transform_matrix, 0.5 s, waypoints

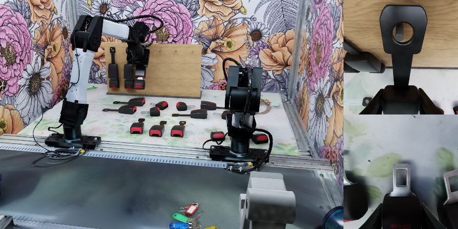R 133 -304 19, 31 5 -95, 17 -99 1, 51. L 508 167 185, 69 2 -72, 3 -100 -1, 47. Camera -1079 -254 595, 91 16 -38, 17 -99 0
right matrix: 0.934 0.168 0.314 0.133 0.162 -0.986 0.047 -0.304 0.317 0.007 -0.948 0.019; gripper: 0.051
left matrix: 0.719 0.028 0.694 0.508 0.016 -1.000 0.024 0.167 0.695 -0.006 -0.719 0.185; gripper: 0.047

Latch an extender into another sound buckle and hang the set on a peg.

right matrix: 0.941 0.132 0.312 0.175 0.128 -0.991 0.034 -0.302 0.313 0.008 -0.950 0.037; gripper: 0.011
left matrix: 0.352 0.028 0.936 0.546 0.005 -1.000 0.028 0.169 0.936 -0.005 -0.352 0.168; gripper: 0.002
